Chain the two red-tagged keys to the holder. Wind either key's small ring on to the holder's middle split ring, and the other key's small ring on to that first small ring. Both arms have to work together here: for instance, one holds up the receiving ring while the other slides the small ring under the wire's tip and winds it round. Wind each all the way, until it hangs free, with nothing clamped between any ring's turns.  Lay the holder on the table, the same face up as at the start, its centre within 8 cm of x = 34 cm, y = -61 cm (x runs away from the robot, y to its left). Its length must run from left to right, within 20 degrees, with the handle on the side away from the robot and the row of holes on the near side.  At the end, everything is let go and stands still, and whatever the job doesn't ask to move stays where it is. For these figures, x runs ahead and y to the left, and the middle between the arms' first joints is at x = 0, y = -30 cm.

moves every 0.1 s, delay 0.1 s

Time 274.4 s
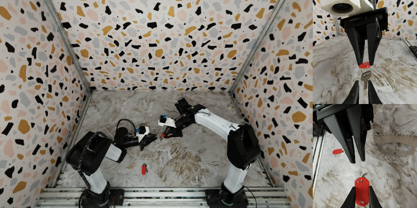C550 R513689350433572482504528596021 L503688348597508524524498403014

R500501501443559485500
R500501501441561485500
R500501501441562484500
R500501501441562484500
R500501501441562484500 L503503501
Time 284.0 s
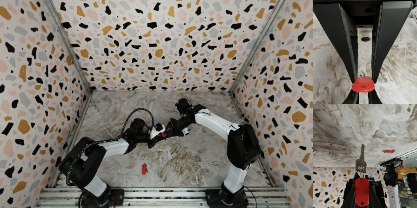C550 R514690350432571482524498403021 L514694350588542522525499403014

L499501499
hold
L499501501
L498501501
L498501501
L499501501
L499501501
hold
L499501501
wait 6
L500501502
L501500504
L501500504
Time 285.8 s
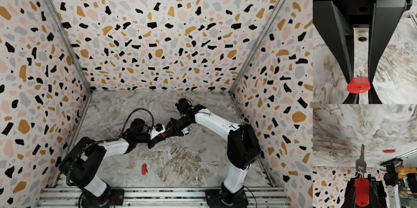C550 R514689350432571482524499403021 L514694349588542521524498403014

L501500503
L501500503501499500486
L500499503501499500486
L500499502
L500499502
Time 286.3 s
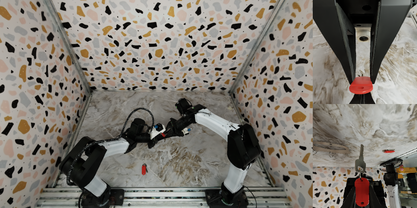C550 R514690350432571482524498403021 L514694350588543521524498403002

L501499502
L501499502
L500499502
L500499502
L500499502
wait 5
R500500500500500499514
R500500500500500499514
R500500500500500499510
hold
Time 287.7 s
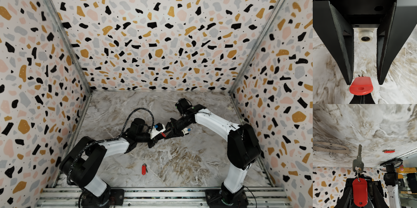C550 R514690350432571482524498403034 L514694351588543523525499403002

L501500498
L501500498
L500500498
hold
R504496502 L500501498
R508492503 L501500497
